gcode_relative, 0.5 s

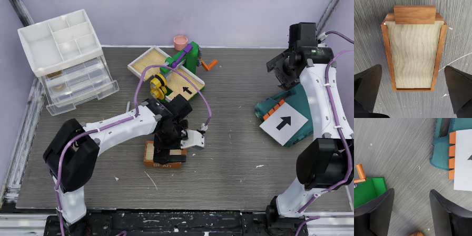R 414 -321 237, 53 -19 -82, -75 -56 -35, 50. L 236 34 72, -2 -23 -97, -100 8 0, 88. Camera -153 4 980, 49 -1 -87, -1 -100 0

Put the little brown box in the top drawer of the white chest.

T2 G91 G1 X-0.9 Y0.8 Z-22.3 A2.3 B2.1 C0.0 S88.2
